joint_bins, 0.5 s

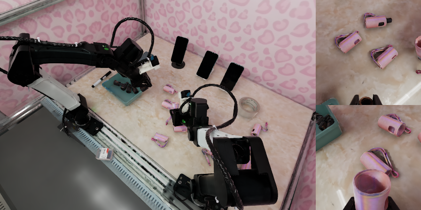R joints 35 77 23 19 -22 5, 245 -58 70, 40 74 -54, 74 -61 -28, 31. L joints -35 71 51 -31 7 4, 266 99 145, 43 -45 -78, -66 -75 7, 13. Camera -169 -224 733, 49 31 -81, 53 -84 0

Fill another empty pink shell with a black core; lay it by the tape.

131 164 119 198 131 161 0 124 138 119 183 137 57 0
